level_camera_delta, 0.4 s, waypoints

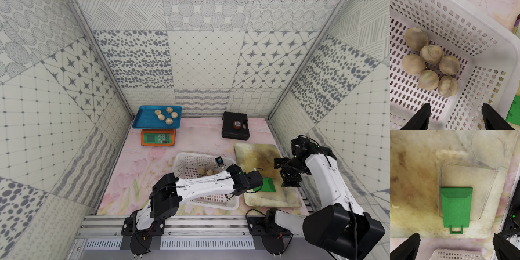R 431 654 236, 0 100 0, -1 0 -100, 90. L 153 674 230, -2 88 47, 93 -16 34, 66. Camera 799, 0 77 63, 100 0 0

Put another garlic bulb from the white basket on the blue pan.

R500500500500500500501 L486504502502498507501
